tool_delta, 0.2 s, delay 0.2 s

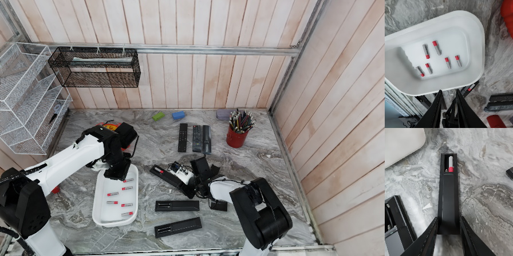R -17 856 401, -55 76 34, 53 0 85, 40. L -240 757 384, 1 100 1, 13 -1 99, 26. Camera 879, 3 77 64, 100 -3 0

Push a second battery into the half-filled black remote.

R500500500500500500487 L524481503501501487501
